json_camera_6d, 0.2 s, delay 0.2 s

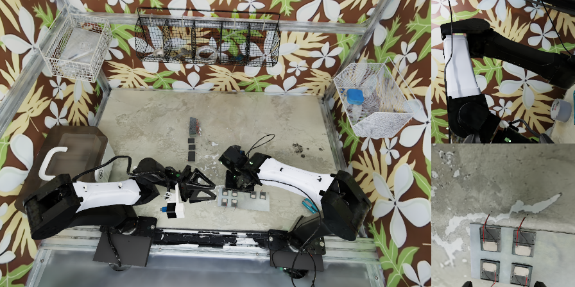R 69 161 893, -17 38 91, 98 14 13, 41. L -12 138 681, 93 21 -31, 5 76 65, 43. Camera 926, 2 -52 -85
{"right": {"position": [0.069, 0.161, 0.893], "rotation": [0.083, -0.914, 0.398, 0.981, 0.145, 0.127], "gripper": 0.041}, "left": {"position": [-0.012, 0.138, 0.681], "rotation": [-0.369, 0.617, -0.695, 0.045, 0.759, 0.650], "gripper": 0.043}}

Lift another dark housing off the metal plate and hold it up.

{"right": {"position": [0.064, 0.155, 0.897], "rotation": [0.103, -0.915, 0.391, 0.976, 0.169, 0.139], "gripper": 0.041}, "left": {"position": [-0.012, 0.138, 0.681], "rotation": [-0.368, 0.618, -0.695, 0.046, 0.758, 0.650], "gripper": 0.043}}
